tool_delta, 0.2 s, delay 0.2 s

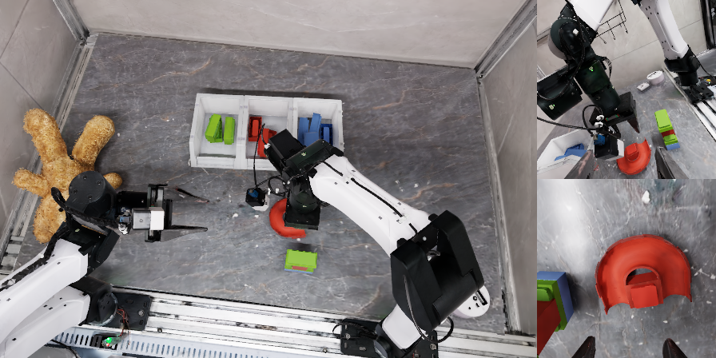R 84 795 256, 1 100 -3, 12 2 99, 52. L -112 656 210, 100 0 -7, -7 42 -90, 48. Camera 878, 1 92 39, 100 -2 0

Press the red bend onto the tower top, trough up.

R506516506496501472499 L500500500500500500501
